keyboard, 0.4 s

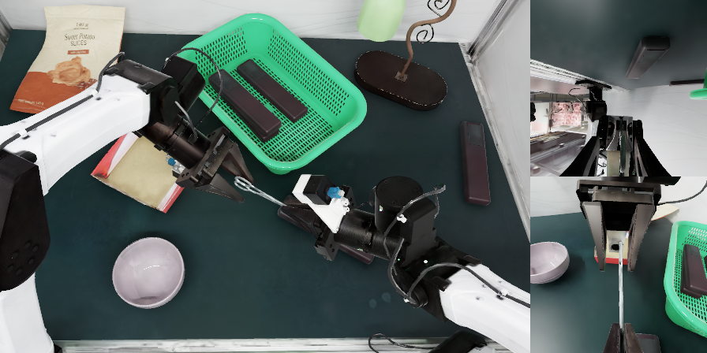R 71 589 254, -82 37 44, 44 -9 89, 3. L -10 584 288, 75 56 -35, 44 -3 90, 35. Camera 728, 4 88 47, 100 -5 0

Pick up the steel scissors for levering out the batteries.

R> x3 L> d10 f2 s4
